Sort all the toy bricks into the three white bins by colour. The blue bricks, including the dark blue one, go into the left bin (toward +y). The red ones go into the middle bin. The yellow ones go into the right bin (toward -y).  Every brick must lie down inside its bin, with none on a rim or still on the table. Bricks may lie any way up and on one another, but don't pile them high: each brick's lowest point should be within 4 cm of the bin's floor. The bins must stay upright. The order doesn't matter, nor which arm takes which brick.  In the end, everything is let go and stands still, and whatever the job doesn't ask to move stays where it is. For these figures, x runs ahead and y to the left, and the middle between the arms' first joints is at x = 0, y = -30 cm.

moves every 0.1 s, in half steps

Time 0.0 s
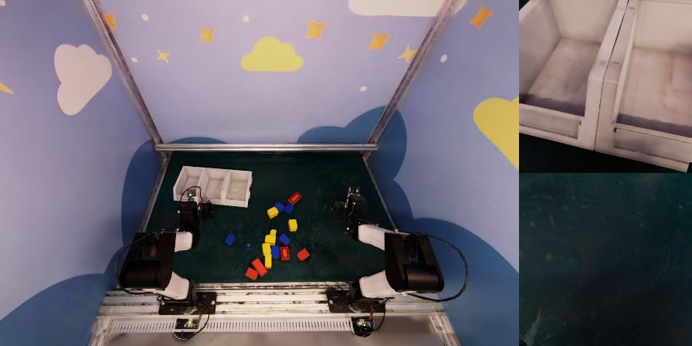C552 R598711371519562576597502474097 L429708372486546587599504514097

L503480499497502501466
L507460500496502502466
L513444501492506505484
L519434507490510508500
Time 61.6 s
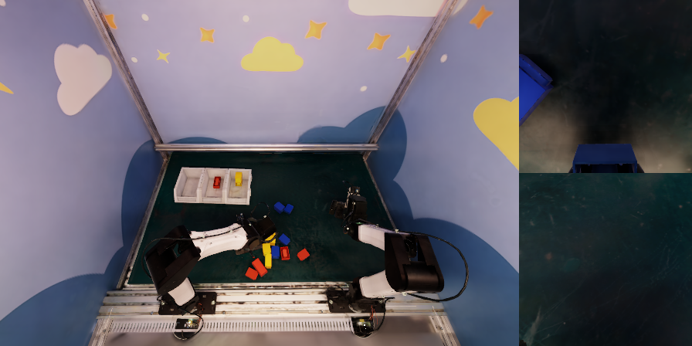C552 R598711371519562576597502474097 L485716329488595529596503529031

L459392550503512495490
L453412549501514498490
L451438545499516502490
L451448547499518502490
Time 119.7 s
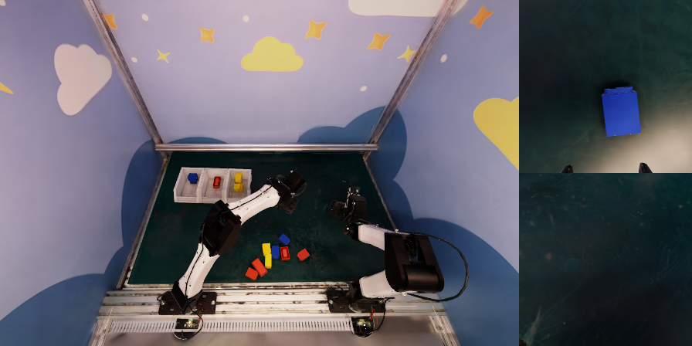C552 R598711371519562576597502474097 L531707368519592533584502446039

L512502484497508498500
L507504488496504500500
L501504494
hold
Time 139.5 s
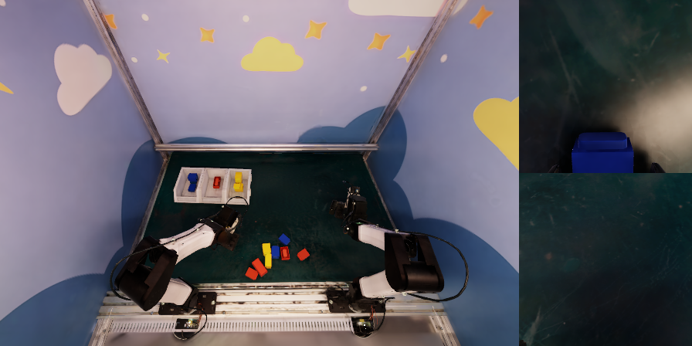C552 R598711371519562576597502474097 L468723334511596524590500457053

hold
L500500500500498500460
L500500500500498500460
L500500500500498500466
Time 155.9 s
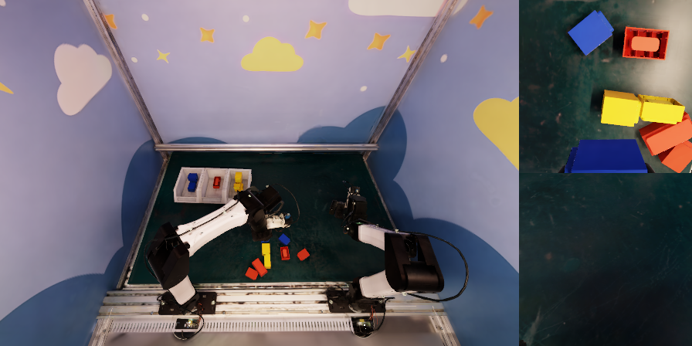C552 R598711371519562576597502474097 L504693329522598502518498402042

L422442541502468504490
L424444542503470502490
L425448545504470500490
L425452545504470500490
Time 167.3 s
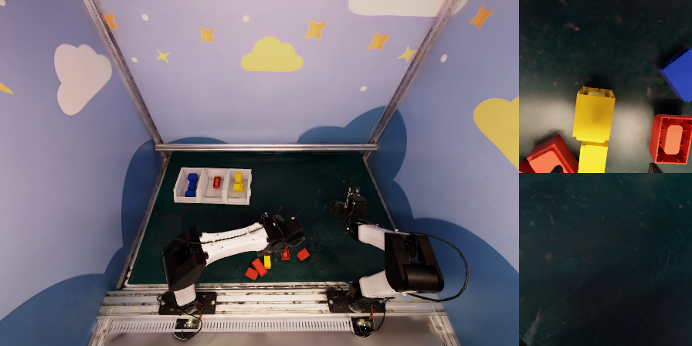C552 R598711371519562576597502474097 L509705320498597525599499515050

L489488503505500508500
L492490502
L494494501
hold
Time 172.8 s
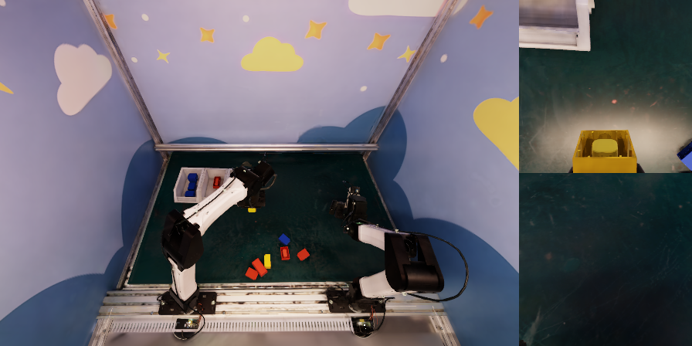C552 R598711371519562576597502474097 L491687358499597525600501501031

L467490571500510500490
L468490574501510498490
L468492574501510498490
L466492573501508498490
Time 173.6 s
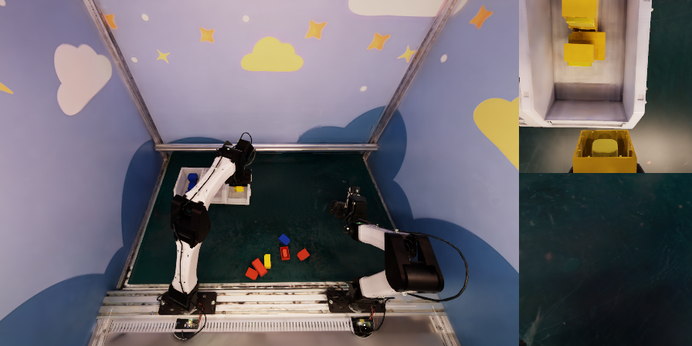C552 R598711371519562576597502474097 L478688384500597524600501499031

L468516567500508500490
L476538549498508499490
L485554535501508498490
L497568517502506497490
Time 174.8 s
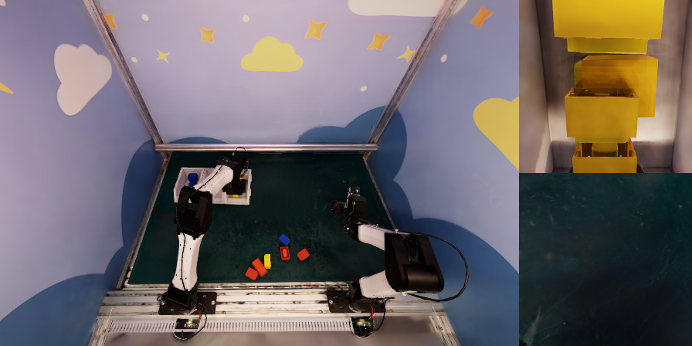C552 R598711371519562576597502474097 L472716389499598519600502495031

L511498512512500496490
L511498512510500495490
L511496512509500496490
L511494512509500496490
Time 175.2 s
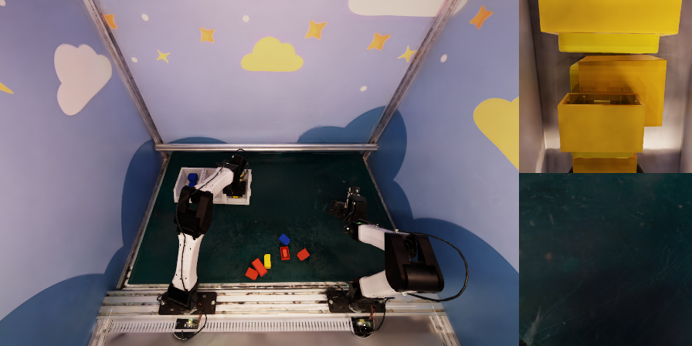C552 R598711371519562576597502474097 L472718389499598520600502495031

L511498509509500496490
L510498506509500496490
L510494506507500497490
L509494508507500497490
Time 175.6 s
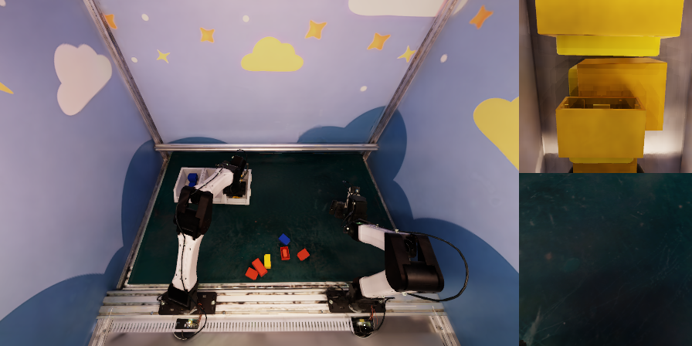C552 R598711371519562576597502474097 L472719389500598521600501496031

L509492508507500497490
L510492506507500497490
L512492507507500497490
L509492508507500497490
L506492509506500499490
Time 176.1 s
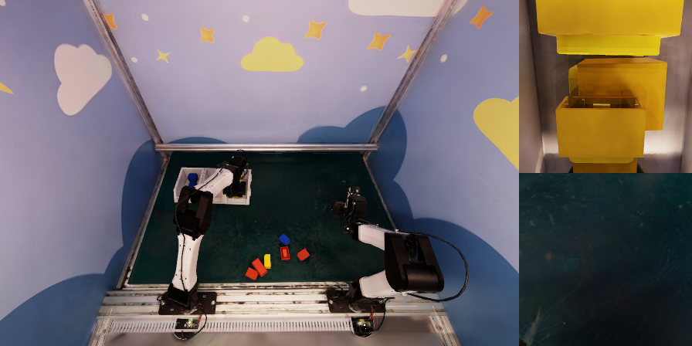C552 R598711371519562576597502474097 L472719389500598521600501496031

L504492509
L504492509
L504494509
L504494509
L504494509
L503494507
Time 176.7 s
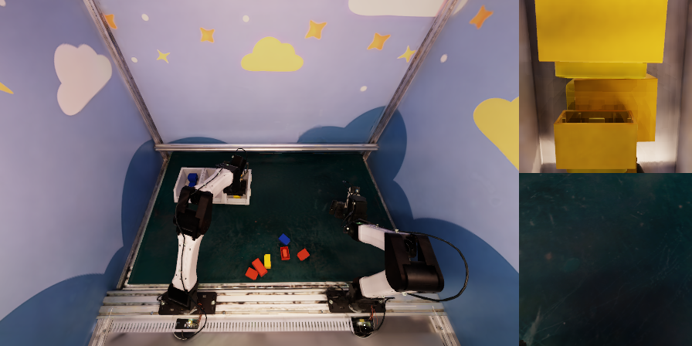C552 R598711371519562576597502474097 L473719392501597525600500495031

L499498494
L496500488
L494500487
L494500487
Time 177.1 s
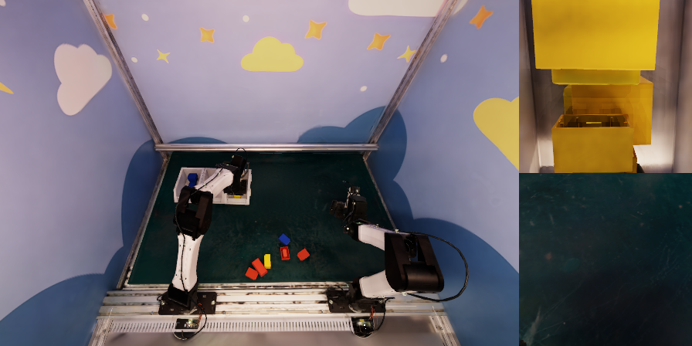C552 R598711371519562576597502474097 L473719392501597525600500496031

L495498490
L497498493
L498496496
L500496500
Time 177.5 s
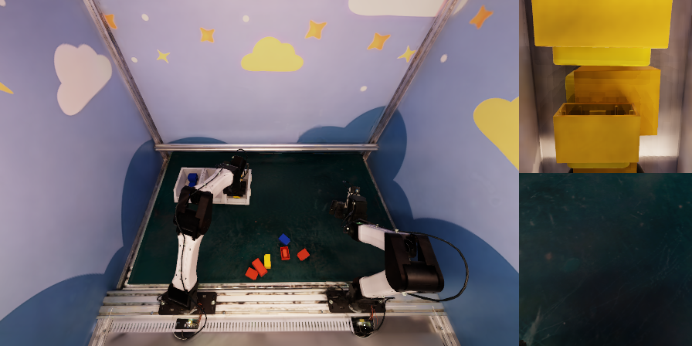C552 R598711371519562576597502474097 L472719390500597523600501496031

L501496503
L501496503
L501496503
L501494503503500499514
L501492503503500499509
L500464500501500498508
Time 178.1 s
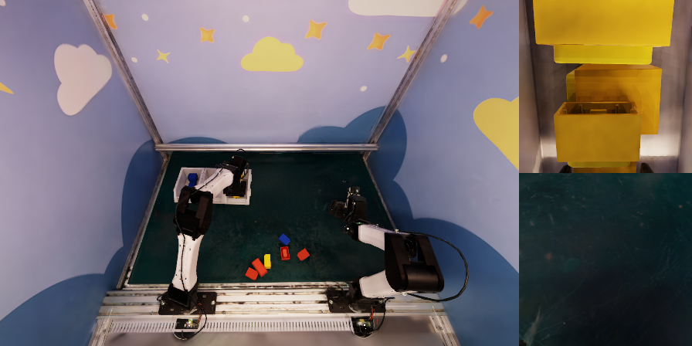C552 R598711371519562576597502474097 L472719390500597523600501496040

L500436496
L501392491
L502360485
L513366464
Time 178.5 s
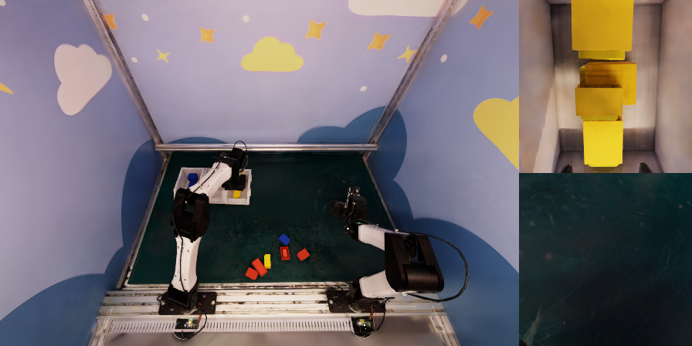C552 R598711371519562576597502474097 L473703390501597526600500496040

L524390439497498501500
L535440418493496503500
L541474415491494504500
L542500418492494502500
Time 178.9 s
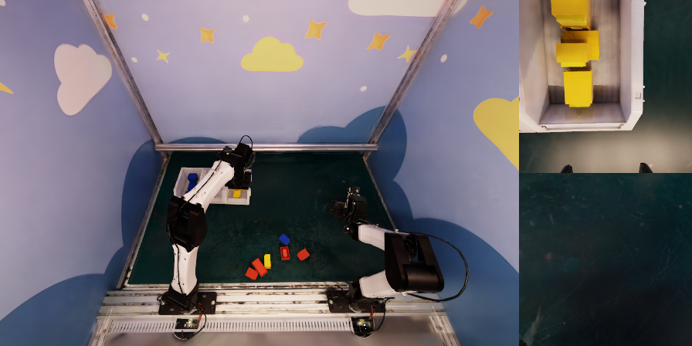C552 R598711371519562576597502474097 L480690380502596527600499495040

L538512420493492503500
L538520425496490502500
L542518432499490502500
L545518439503490499500
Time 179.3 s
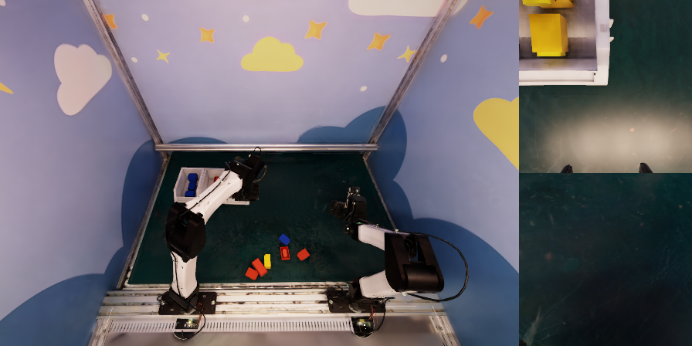C552 R598711371519562576597502474097 L488692366500597523600501496040

L548520443503488499500
L546524441503488499500
L548524443503488499500
L546524441503488499500
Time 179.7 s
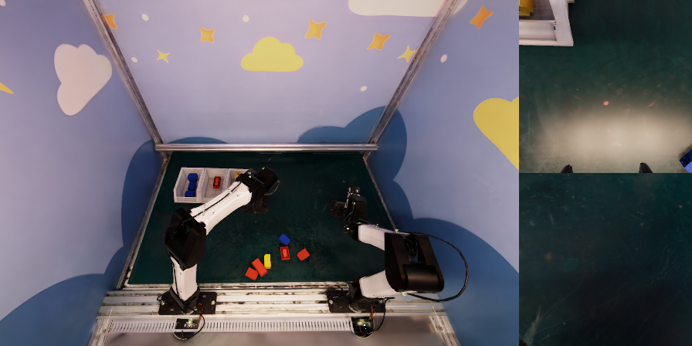C552 R598711371519562576597502474097 L497695354499597524600501498040

L546522441503488499500
L544522440503488499500
L543522439503488499500
L543524439503488499500
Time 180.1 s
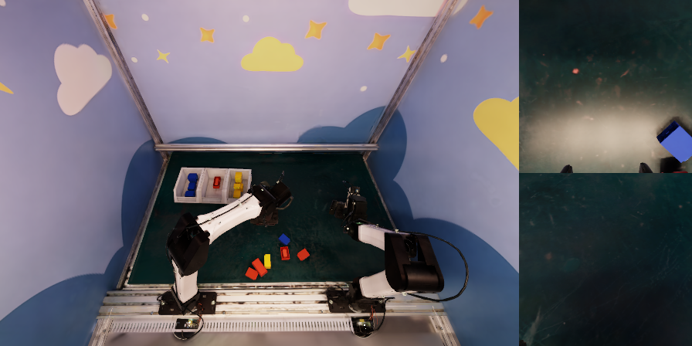C552 R598711371519562576597502474097 L505697343499597524600501500040

L543524439503488499500
L543526439502488501500
L543526439502488501500
L541530438502488504500
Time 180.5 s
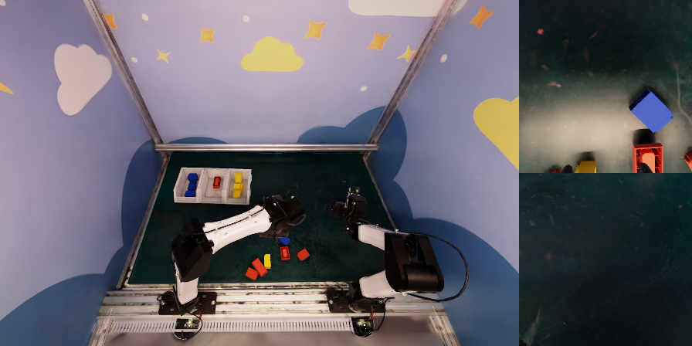C552 R598711371519562576597502474097 L514698332501597526600499502040

L541536438501488506500
L524536461500488507500
L520540468497488508500
L521538471497490508500
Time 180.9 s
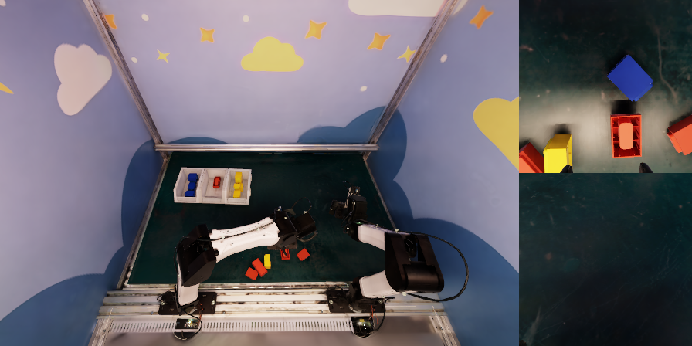C552 R598711371519562576597502474097 L520700323501596527600498504040

L522534472499492509500
L517530477499494509500
L513530480499494509500
L507530485499494509500
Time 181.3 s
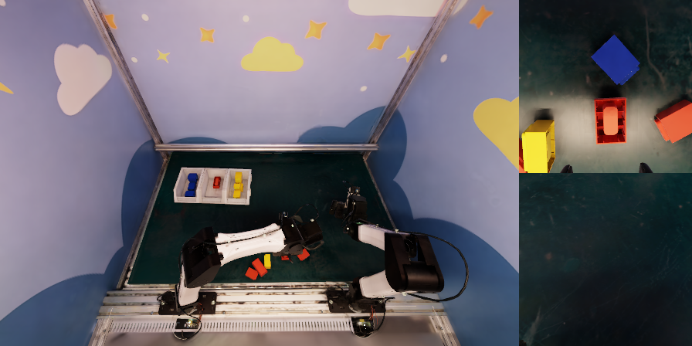C552 R598711371519562576597502474097 L524701318502596527600496506040

L507530485498494511500
L506532487500496512500
L506530487500498512500
L503530488500498512500
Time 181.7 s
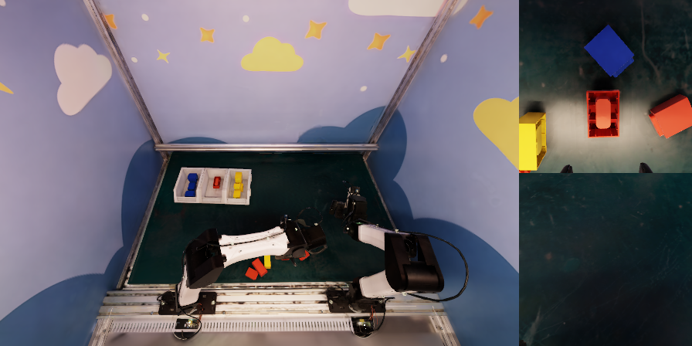C552 R598711371519562576597502474097 L526702316502596527600496507040

L502530489498496511500
L502530489498496511500
L500530493498498511500
L495528497499498513500
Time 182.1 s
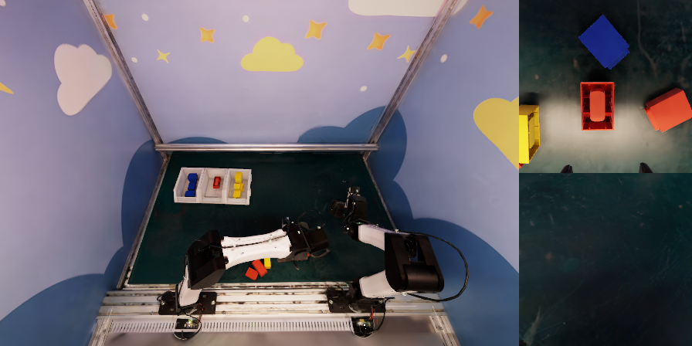C552 R598711371519562576597502474097 L528702314502596527600496508040

L493526500499498513500
L493526503500498512500
L492528502498500511500
L492528502498500511500
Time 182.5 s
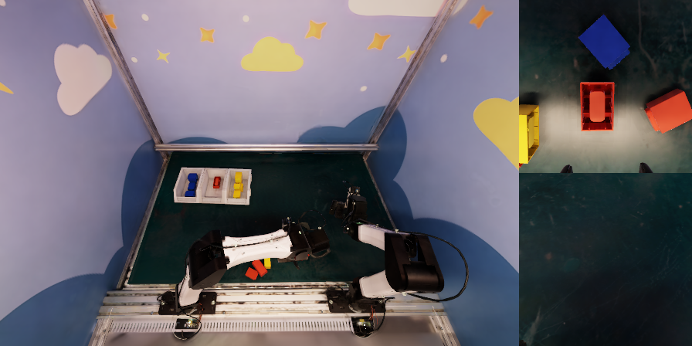C552 R598711371519562576597502474097 L528703314500596527600497509040

L492524502498500511500
L494516501499500509500
L496504502
hold
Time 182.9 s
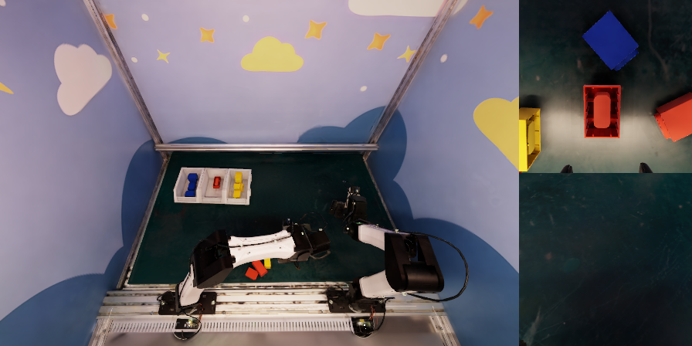C552 R598711371519562576597502474097 L527706314497596527600501509040

hold
hold
hold
hold
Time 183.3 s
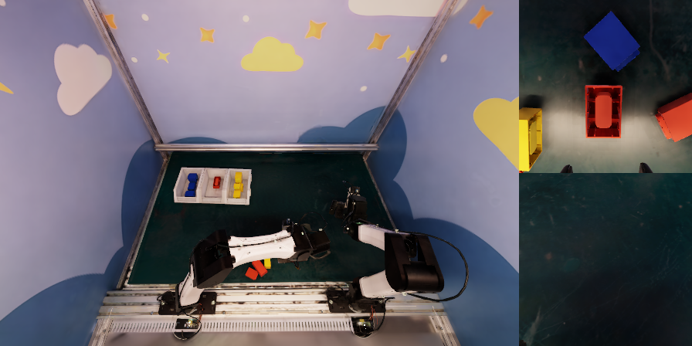C552 R598711371519562576597502474097 L527706314496596527600501509040

L500520504501502498514
L498542511499504497514
L497542508500504500507
L498548511
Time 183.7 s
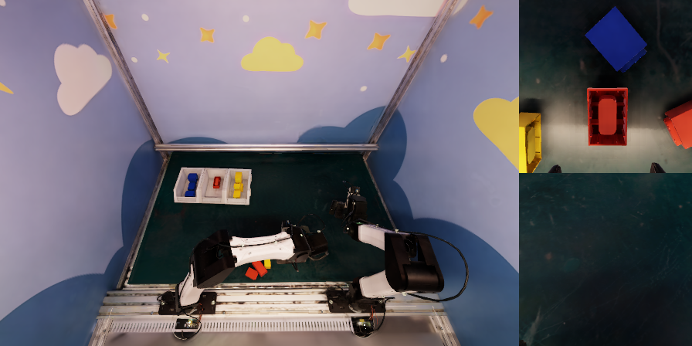C552 R598711371519562576597502474097 L527709314496596527600502508053

L502548515
L498552515
L494554513
L496546510
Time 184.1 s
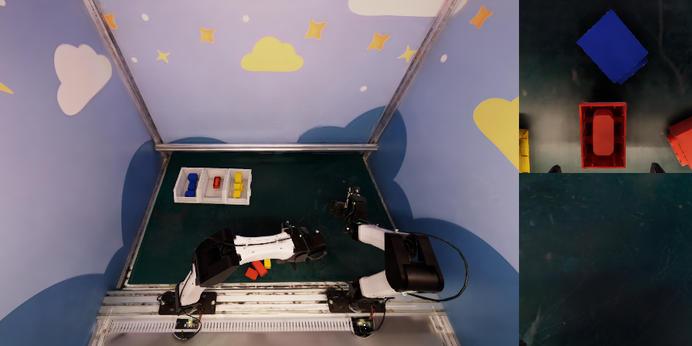C552 R598711371519562576597502474097 L527714316497596527600501507053

L496540510
L496536510
L495536508
L493536507
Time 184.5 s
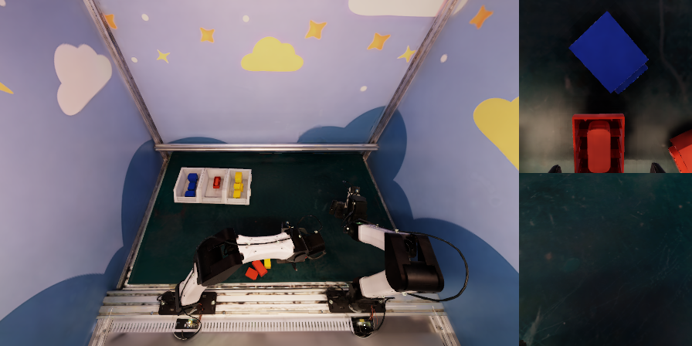C552 R598711371519562576597502474097 L527717317498596528600500507053

L491538506
L492534505
L492528505
L492522502
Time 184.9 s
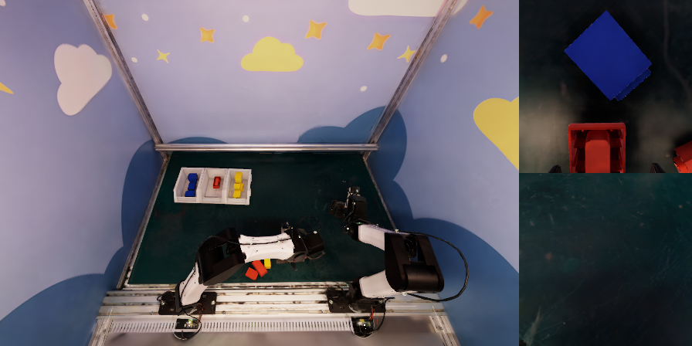C552 R598711371519562576597502474097 L528719318498596528600500507053

L492520502
L490520501
L490518501
L490516501
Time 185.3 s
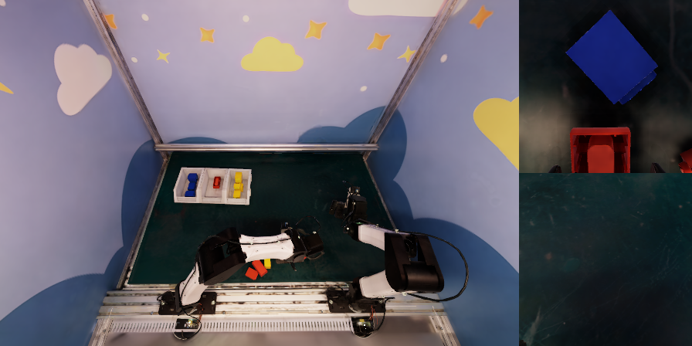C552 R598711371519562576597502474097 L527721318497596527600501507053

L496510500
L498504499
hold
hold
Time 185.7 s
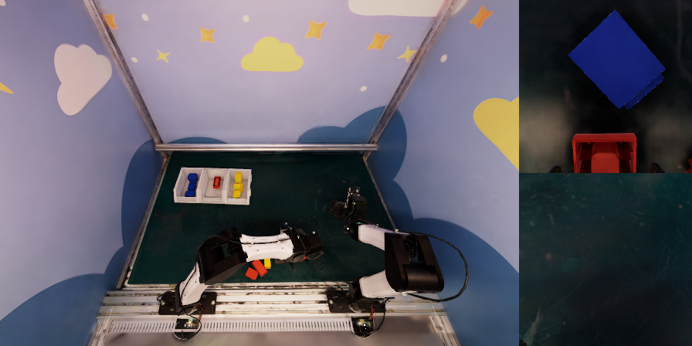C552 R598711371519562576597502474097 L526722318497596527600502507053

hold
L501500498498500499460
L501500498498500499460
L501500498498500499466
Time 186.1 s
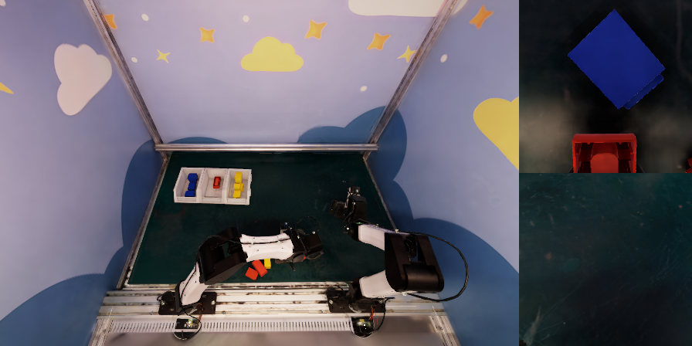C552 R598711371519562576597502474097 L526722318497596527600501507030

L499500497498500499470
L500500500498500499470
L500500500500500500470
L495466504
L489432510
L473402528
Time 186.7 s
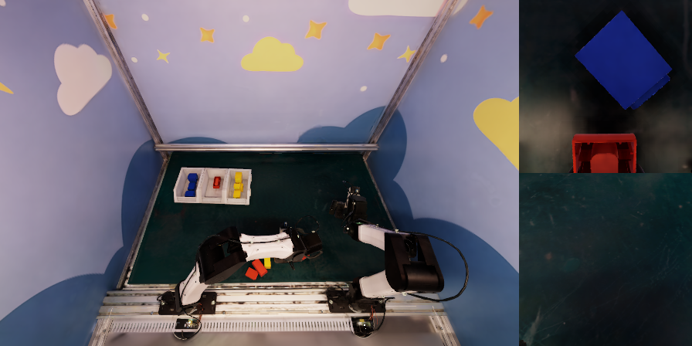C552 R598711371519562576597502474097 L525721319495596526600503507030

L462374545503502495490
L454376554505504492490
L452392555506506494490
L448420553504508498490
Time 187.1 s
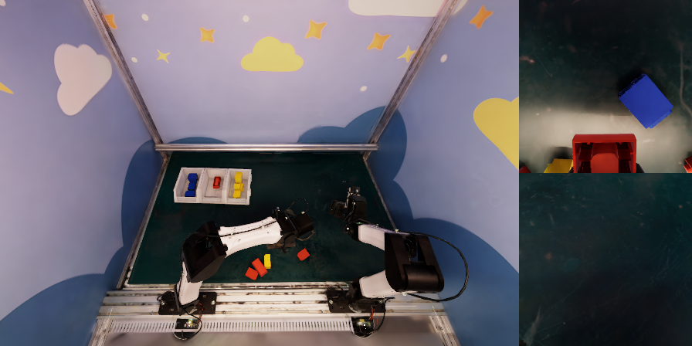C552 R598711371519562576597502474097 L517706328496596527600502508030

L448436553503508499490
L447442554504510498490
L446444556505510496490
L444448555506510494490
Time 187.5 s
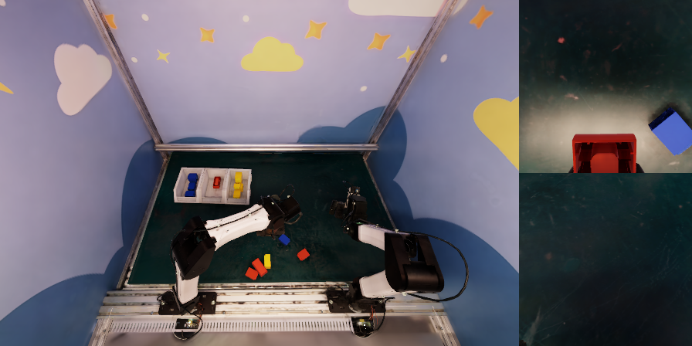C552 R598711371519562576597502474097 L508701338496596526600503507030

L442458556505510496490
L443464557505510496490
L447466559506510494490
L450466561507510493490
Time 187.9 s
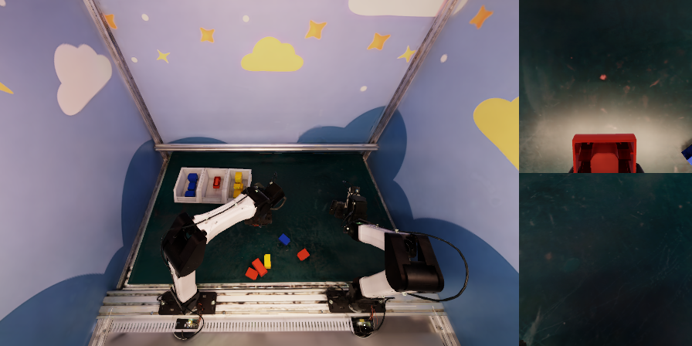C552 R598711371519562576597502474097 L496700347495597525600504506030

L452466562509512494490
L454464563509512494490
L454464563510512495490
L454462566511512493490
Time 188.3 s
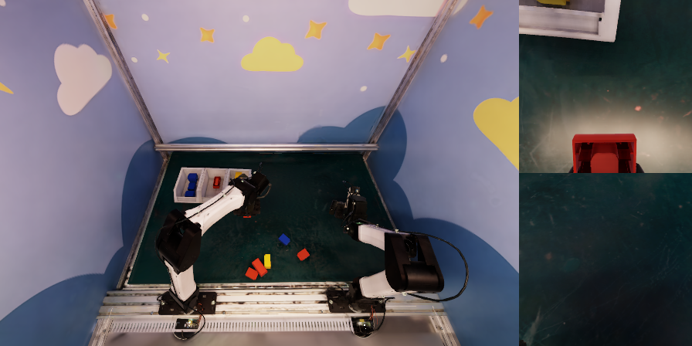C552 R598711371519562576597502474097 L486699356495597524600504504030

L455462571513510491490
L458460575513510491490
L460458579514510492490
L462462580513512494490
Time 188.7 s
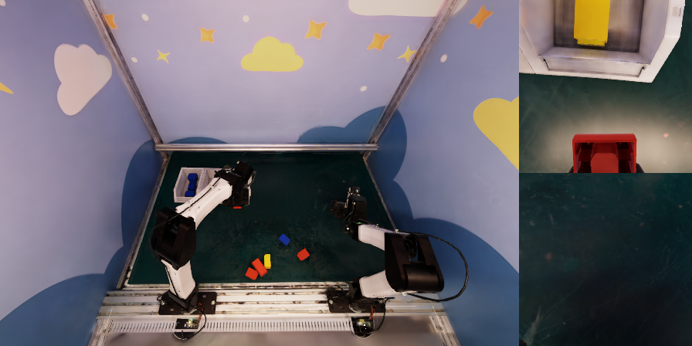C552 R598711371519562576597502474097 L475696366497597526600502504030

L460472579512512496490
L457478577509510496490
L456478578509510496490
L455474580509510496490
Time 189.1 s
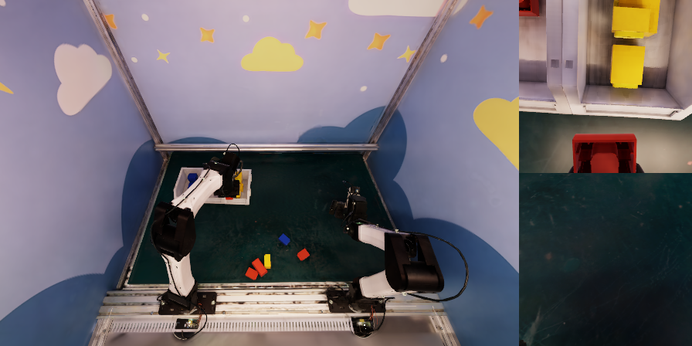C552 R598711371519562576597502474097 L466696376499596527600501502030

L454474577509510496490
L454476573508510498490
L453478572508510498490
L453482572507510500490
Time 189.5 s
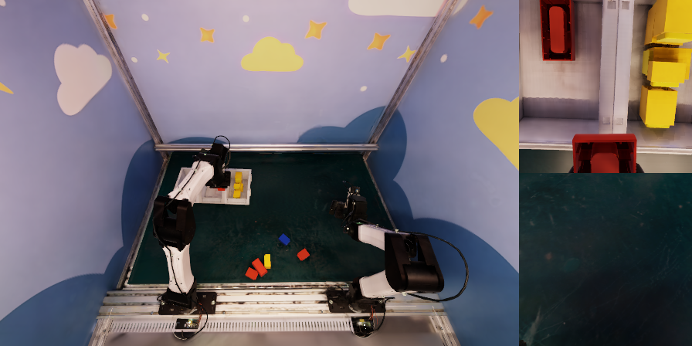C552 R598711371519562576597502474097 L456695388499596528600501500030

L453486572507510500490
L454494573507510500490
L455502571507510500490
L464516569506508499490
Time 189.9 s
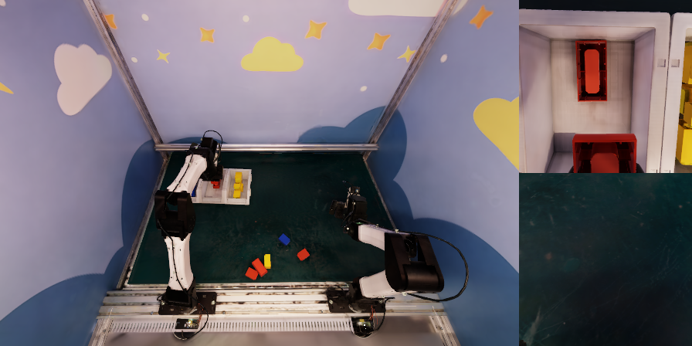C552 R598711371519562576597502474097 L446697398500596529600501498030

L472528567507508497490
L488538556508506498490
L500540545508506498490
L508530543513506499490
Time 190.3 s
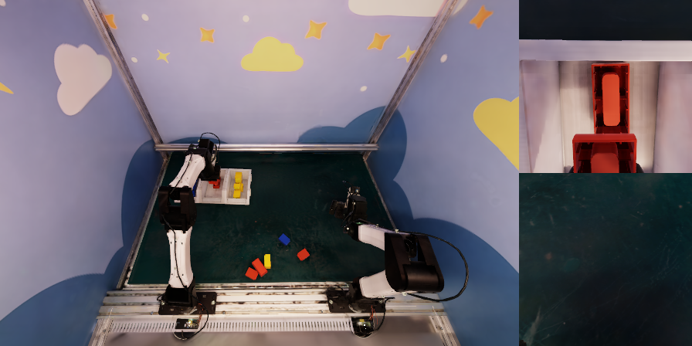C552 R598711371519562576597502474097 L443706403500596527600501497030

L510514537513504499490
L508514533511502497490
L509516531510502499490
L508518529508502498490
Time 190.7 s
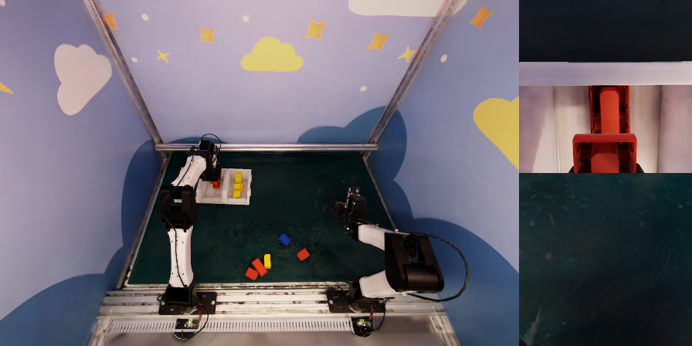C552 R598711371519562576597502474097 L443709406501596528600500496030

L506516528508502498490
L507514526508502498490
L507512526508502498490
L507512523508500498490
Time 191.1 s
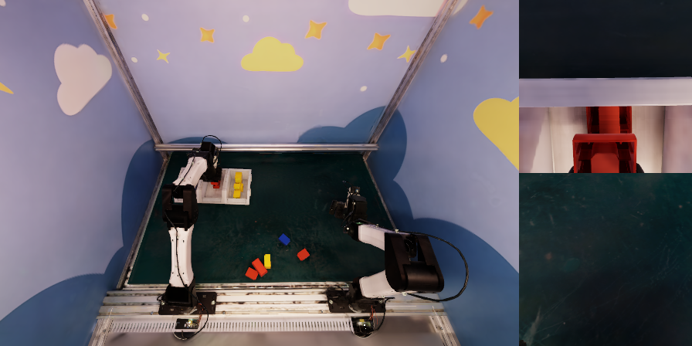C552 R598711371519562576597502474097 L443713407501596528600500495031

L507512523507500500490
L506506520507500500490
L506500520507500500490
L506494520510500499490
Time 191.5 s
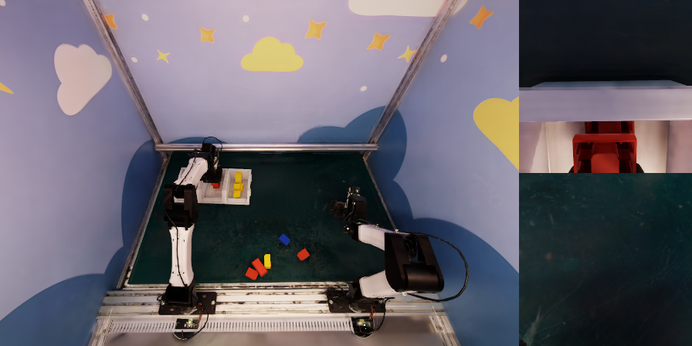C552 R598711371519562576597502474097 L443715407501596527600500495031

L506492520510500499490
L506492520510500499490
L506490518507500500490
L506492518507500500490
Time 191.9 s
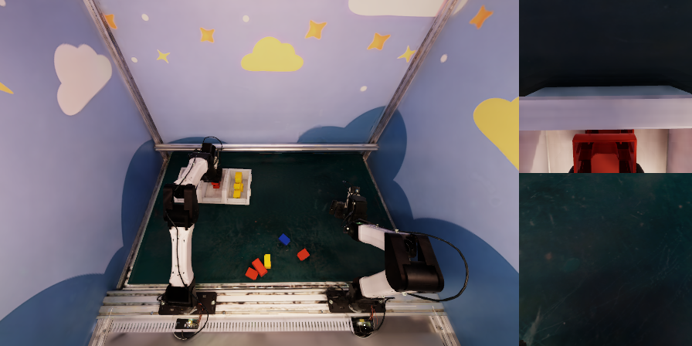C552 R598711371519562576597502474097 L443715408501596529600500495031

L506492513
L505492510
L502494508
L501494506
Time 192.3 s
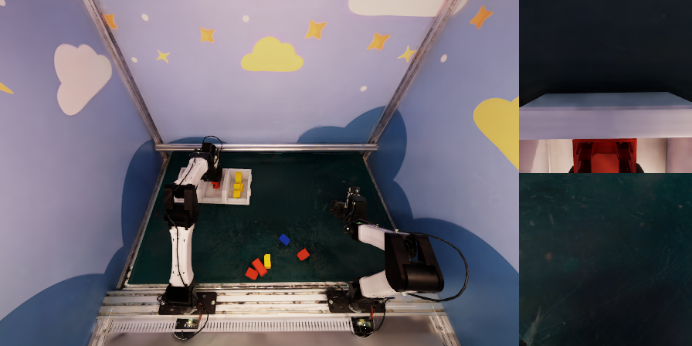C552 R598711371519562576597502474097 L443714410501595531600500495031

L499496502
hold
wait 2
L500498500500500500514
L500498500500500500509
